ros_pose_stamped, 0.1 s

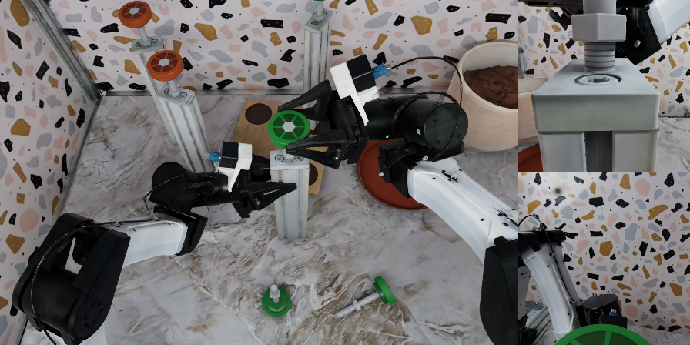R 350 1 388, -22 97 13, 98 21 3, 58. L 352 10 248, 7 -98 16, -100 -8 -1, 30. Camera 0 -10 853, 51 10 -85, 6 -100 -8
right_pose: {position: {x: 0.3497, y: 0.0011, z: 0.3878}, orientation: {x: -0.405, y: -0.520, z: -0.478, w: 0.580}}
right_gripper: {position: 0.0576}
left_pose: {position: {x: 0.3516, y: 0.0099, z: 0.2481}, orientation: {x: 0.472, y: -0.444, z: 0.562, w: 0.514}}
left_gripper: {position: 0.0304}

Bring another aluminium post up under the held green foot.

right_pose: {position: {x: 0.3532, y: 0.0015, z: 0.3818}, orientation: {x: -0.411, y: -0.515, z: -0.475, w: 0.583}}
right_gripper: {position: 0.0170}
left_pose: {position: {x: 0.3533, y: 0.0102, z: 0.2461}, orientation: {x: 0.474, y: -0.443, z: 0.563, w: 0.512}}
left_gripper: {position: 0.0000}
